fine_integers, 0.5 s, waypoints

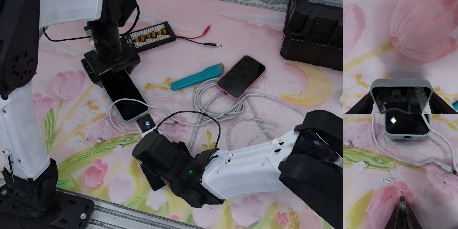R 174 108 15, 50 45 -74, 72 -69 6, 9. L 339 270 51, 3 5 -100, 74 -68 -1, 74. Camera -126 -15 720, 50 15 -85, 26 -96 -1
17391,10801,1500,-24995,-11054,-10069,931,33920,27010,5104,-28446,-12515,-777,7365

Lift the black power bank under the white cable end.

18082,11889,3965,-24353,-9905,-10960,0,31167,24679,4412,-29293,-11857,1435,3179
